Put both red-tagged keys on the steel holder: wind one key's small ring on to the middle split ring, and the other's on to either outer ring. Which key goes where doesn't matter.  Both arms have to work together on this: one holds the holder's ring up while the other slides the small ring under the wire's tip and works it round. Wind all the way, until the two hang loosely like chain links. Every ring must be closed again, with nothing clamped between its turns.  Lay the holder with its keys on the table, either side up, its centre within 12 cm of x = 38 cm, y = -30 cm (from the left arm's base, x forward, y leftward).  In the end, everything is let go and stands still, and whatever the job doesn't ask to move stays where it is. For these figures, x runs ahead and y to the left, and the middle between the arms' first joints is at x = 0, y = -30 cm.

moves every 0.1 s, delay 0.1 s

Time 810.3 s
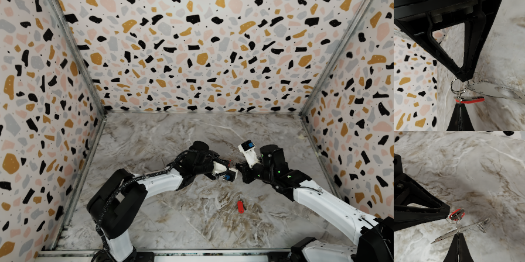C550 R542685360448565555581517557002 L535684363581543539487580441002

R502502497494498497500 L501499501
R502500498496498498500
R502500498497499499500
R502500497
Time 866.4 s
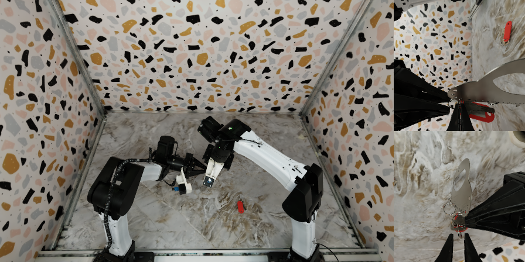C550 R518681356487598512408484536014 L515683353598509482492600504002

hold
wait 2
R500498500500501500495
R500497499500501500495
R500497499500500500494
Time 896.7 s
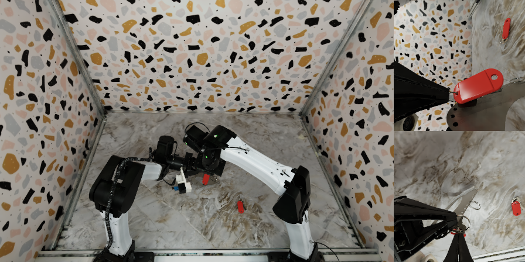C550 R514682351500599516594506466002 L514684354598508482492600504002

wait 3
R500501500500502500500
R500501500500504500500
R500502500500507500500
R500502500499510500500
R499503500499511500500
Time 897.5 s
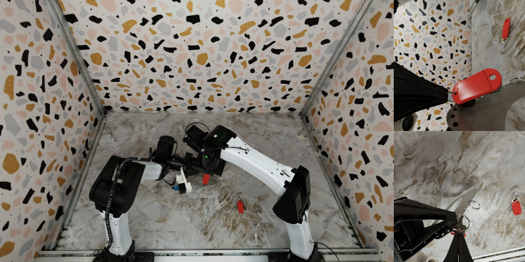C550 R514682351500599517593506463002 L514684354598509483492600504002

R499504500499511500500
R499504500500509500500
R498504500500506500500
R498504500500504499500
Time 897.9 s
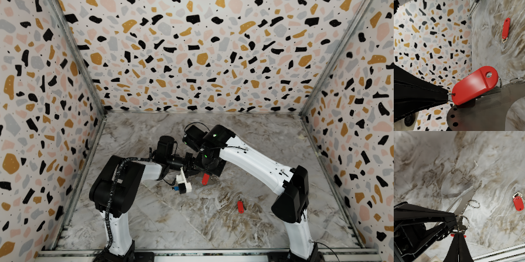C550 R514682351501599516589507456002 L514684354598509483492600504002

R498504500
R498504500
R498504500
R498503499
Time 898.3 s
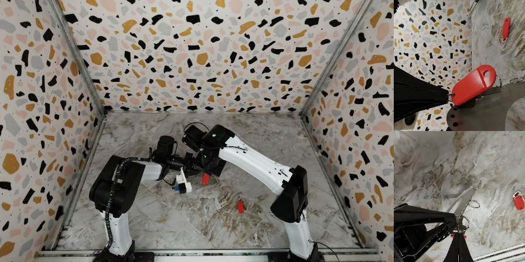C550 R514682351502599517589506454002 L514685355598509483492600504002

R499503499
R499503499
R499502500
R499502500
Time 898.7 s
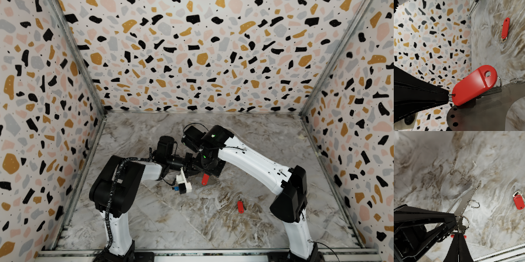C550 R514682351502599517588506453002 L514685355598509483492600504002

R499502500
hold
hold
hold
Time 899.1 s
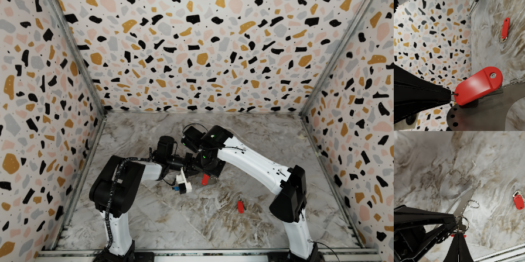C550 R514683351503599516588505453002 L514685355598509483492600504002

hold
R498500500500497501500
R498500500500495501500
R497500500500489502500
R497500499500484502500
R498499498501478503500
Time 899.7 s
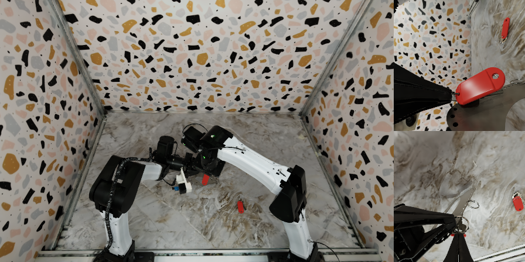C550 R514684351504599515591503459002 L514685355598509483491600504002

R498494498501474504500
R500491498502471505500 L500498499
R501490497501469505500 L500497500
R503490497501470505500 L500497500
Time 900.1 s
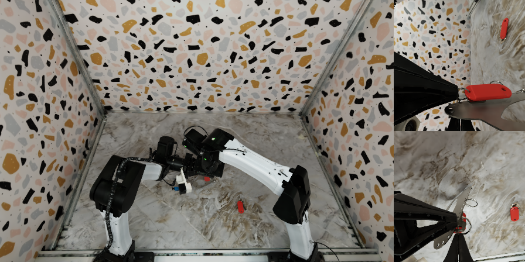C550 R514685350499599516598504483002 L514686355598509483491600503002

R505490497501472504500 L500497500
R506491497501476503500 L500497500
R507491496500481503500 L500497500
R507491496500487502500 L500497500
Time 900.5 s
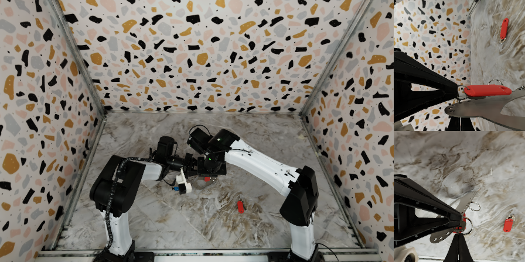C550 R514685350493599515600506505002 L514686355598509483491600503002

R508491496500492502500 L500497500
R507491496500495501500 L500497500
R507491497500497501500 L500497500
R507492497 L500498500
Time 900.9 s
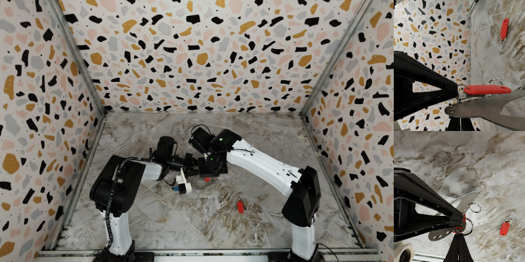C550 R514685350492599514599506511002 L514685354598509483491600503002

R507492497 L500498500
R507492497
R506494497
R503496496 L500500503
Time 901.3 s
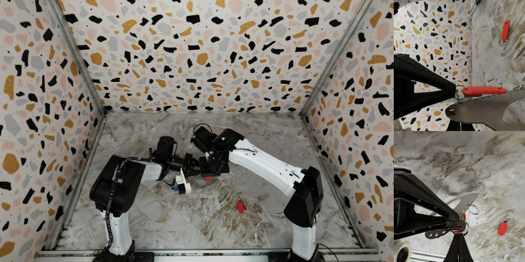C550 R516683350491598515599508512002 L514685354598508481493600504002

R502499495 L500500503
R501501496 L500500503
R501500497 L500501503
R501500498 L500501503
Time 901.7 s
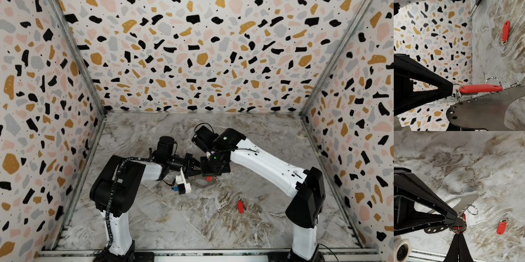C550 R516683350491599514599507512002 L514685354598508481493600504002

L500501503
L500500503
L500500502
hold
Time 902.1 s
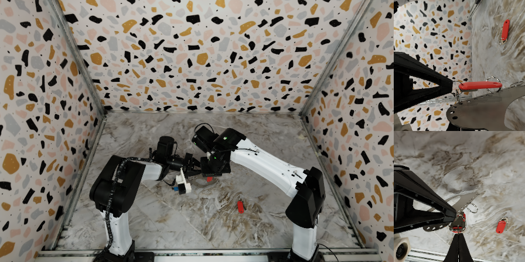C550 R516683349491599514599507512002 L514685354598508482492600504002

hold
hold
hold
hold
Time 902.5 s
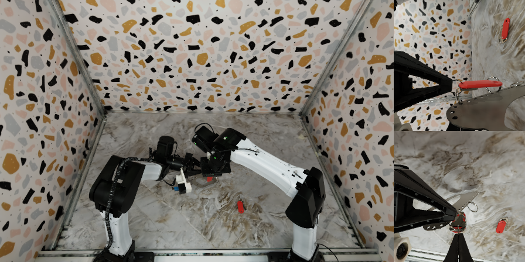C550 R516683349491599514599507512002 L514685354598509483492600504002

hold
R499501501
R499502501
R499502501500500501514
R500502501500500501508
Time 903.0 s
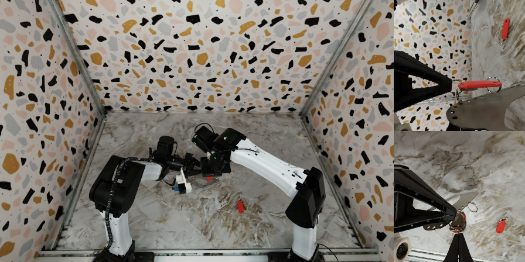C550 R517684349491599513599507512009 L514685354598509483492600504002

R500501500
R499500500500500500500
R500495499
R502491498499500499500
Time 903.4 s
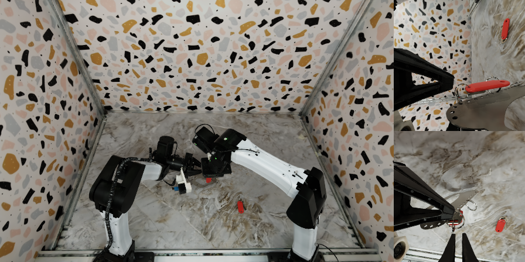C550 R517684349492599513599507512009 L514685354598509483492600504002

R500482499500500500500
R498473501502500502500
R497480502
R499490501
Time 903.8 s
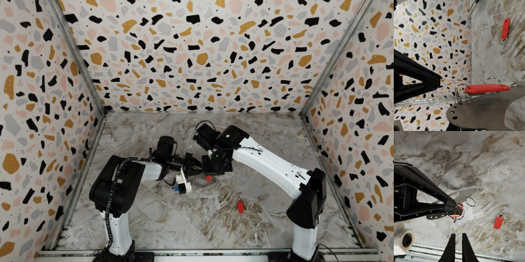C550 R517678349490598514599508512009 L514685354598509483492600504002

R500497500
R499497501
R498497502
R497497502
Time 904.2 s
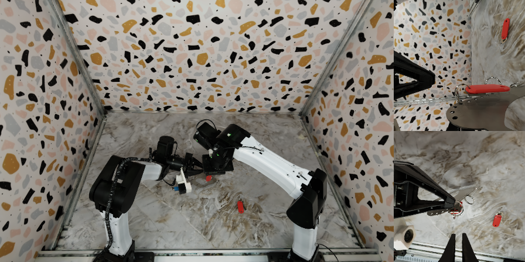C550 R518678348491599513599507512009 L514685354598509483492600504002

R497498502
R498500502
R499502501
R499503500
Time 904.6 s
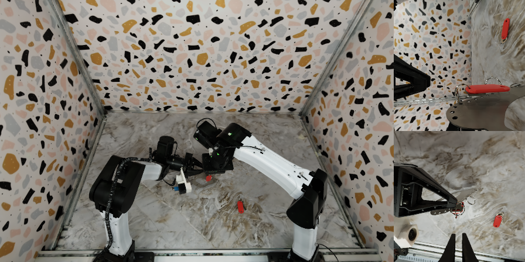C550 R517676349490598514599508512009 L514685354598509483492600504002

R500503500
R500503500
R500503500
R500503500
R500503500
R500503500
R500503500
R500503500
R500503500
R500503500
R500503500
R500503500
R500502500
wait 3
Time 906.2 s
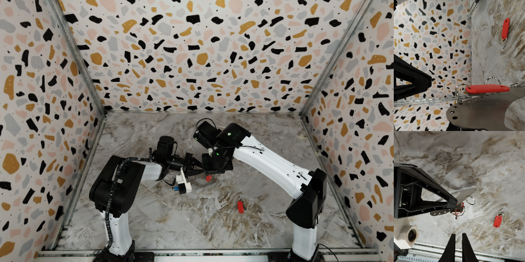C550 R517677349490599514599508512009 L514685354598509483492600504002

hold
R515505493497510499500 L500501500497500501500
R529509485494520499500 L500501500493500501500
R541510480492525499500 L500501500493499502500
R544499480495527502500 L500502500492499502500
R540496486498525505500 L499504501493497504500
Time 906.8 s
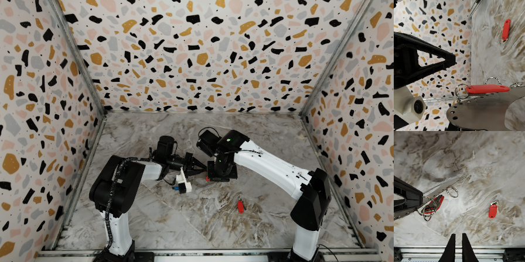C550 R528685342500600506600500493009 L514685354598509483491600501002

R535502488498523505500 L499505502493495505500
R528516493499517505500 L499506505493491509500
R523526498500513505500 L499505508493487513500
R520532501500510506500 L498505510493483518500
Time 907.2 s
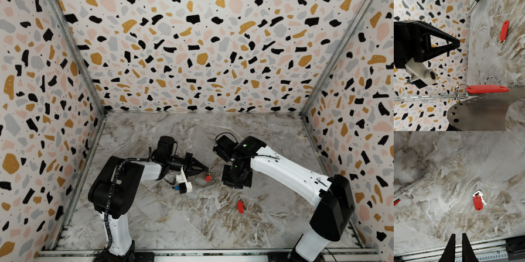C550 R540691338503600502596498474009 L514685355598514487486599494002

R518533505501509506500 L497505512493480522500
R518533505501509506500 L496505513494477526500
R520534503501509504500 L495506514495476528500
R513519501501506504500 L493506515496475530500
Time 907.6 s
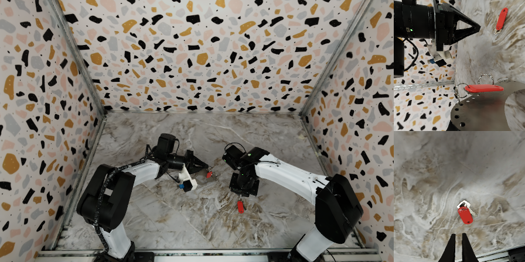C550 R549706337504600498593496465009 L514683358594533504468594487002

R505504501501504504500 L492507515497474530500
R497492503502502505500 L490506515498474531500
R497491502502501504500 L489504515499474530500
R498491500501501504500 L491499515501476528500
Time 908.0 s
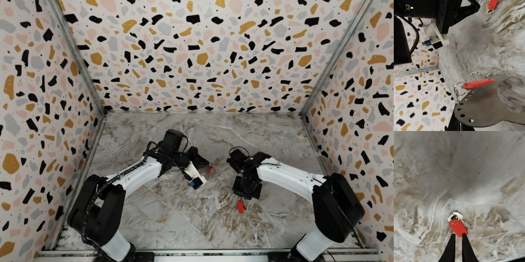C550 R551710337503600498592496462009 L515681361580556522447582480002

R498491500501501504500 L491497515503477525500
R498491500501501503500 L493495513503481520500
R499490500501501503500 L494495512504484516500
R499492500 L496495510503488511500
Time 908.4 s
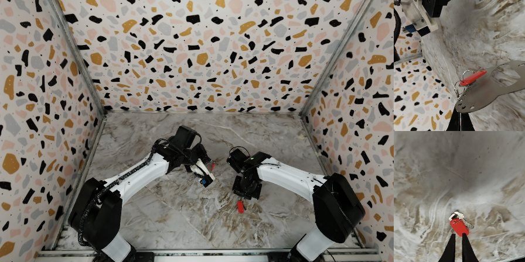C550 R551709337502600498592498462009 L515678363563570535435571475002

R500494499 L499497508503492507500
R500497499 L499500507501494504500
L499502507501495502500
L499502507501496501500
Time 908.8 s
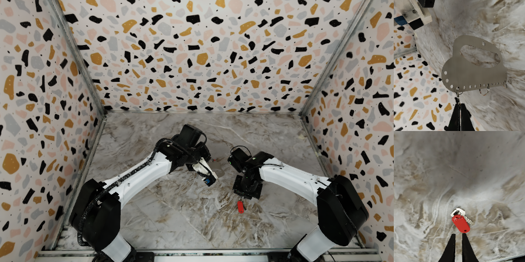C550 R550708337501600498592499462009 L515677363557572538432568473002

L500501507501496501500
R499499502 L501501507501497501500
R499499502 L501501507501497500500
L502501506
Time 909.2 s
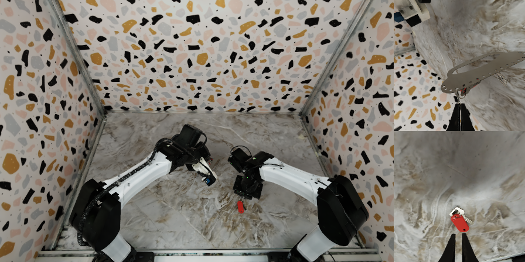C550 R551707337501600498592499461009 L515677364556573539432568473002

L501501505
L502500504
L502498503
L502497502
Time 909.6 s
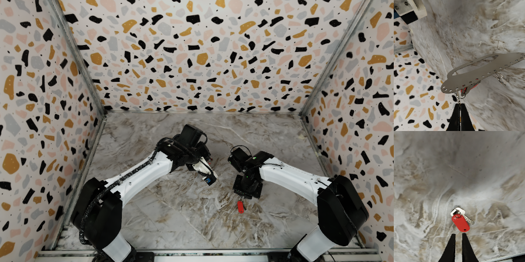C550 R550707337500600498592499461009 L515678365555573540432567471002

L502498501
hold
hold
hold
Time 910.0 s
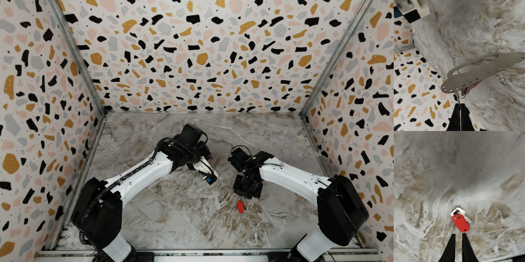C550 R550707337500600498592499461009 L515677365556572541432568472002

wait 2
L498502499496497500500
L497503499492493499500
L496505499486486497500
L494507499481480495500
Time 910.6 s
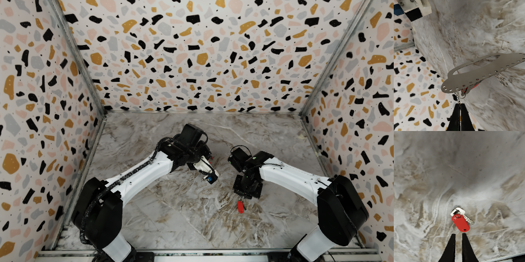C550 R550707337500600498592499461009 L515677366556572541435569466002

L492509498474471494500
L491511498469465493500
L491510499465459492500
L490511498464455491500
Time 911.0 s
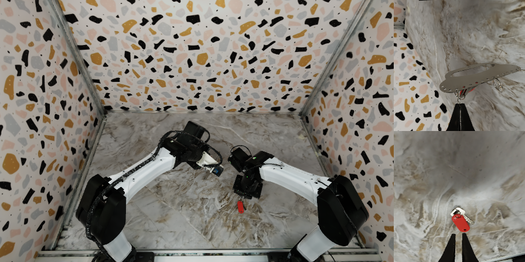C550 R550707337500600498592499461009 L515678367550577539456562435002

L490512497463453492500
L490512496464451492500
L490512496465450493500
L489512495466450494500
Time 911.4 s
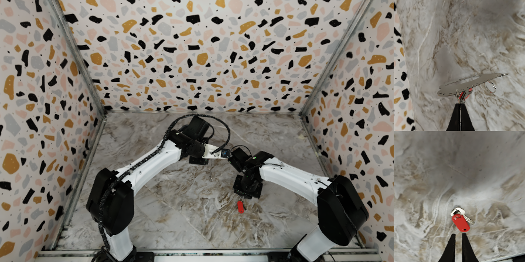C550 R550707337500600498592499461009 L515679369542584535499539408002

L489511495467449495500
L489510495468448496500
L489510494469448497500
L489510493470447498500
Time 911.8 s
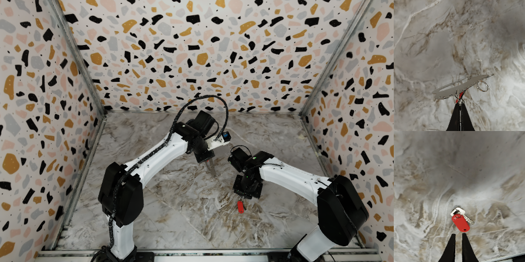C550 R550707337500600498592499461009 L515680371534589530546512412002

L488511494471447500500
L488511494472447501500
L489511494475451502500
L488510493478454503500
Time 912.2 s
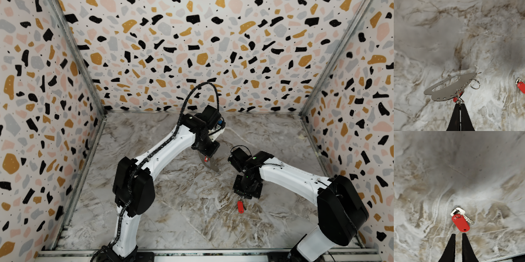C550 R550707337500600498592499461009 L516680374526594523585489449002

L489509493482463503500
L489508494485470504500
L490508494489480505500
L490507494492487505500
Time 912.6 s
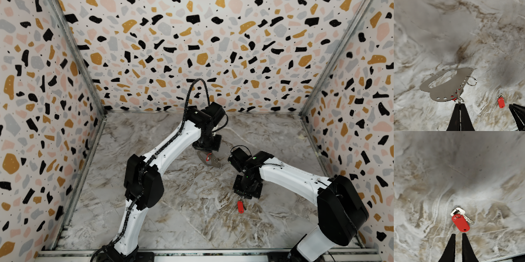C550 R550707337500600498592499461009 L517680375523595521595483475002

L489508492493493506500
L489507491494497506500
L490507492495499506500
L489508491496500506500
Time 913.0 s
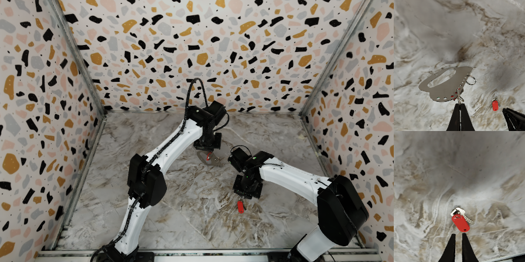C550 R550707337501600499592499461009 L517680375522596520596482480002

L489508491496500506500
L489508492496500506500
L490508492496500505500
L492507493497500504500
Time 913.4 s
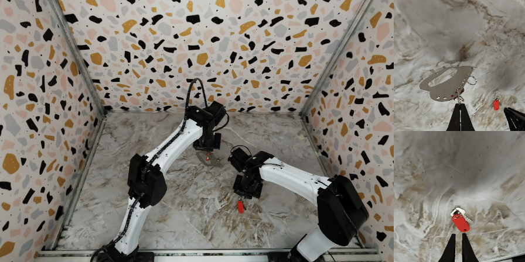C550 R550707337501600499592499461009 L516680374519596519597484481002

L495506495498500503500
L497503497
hold
hold
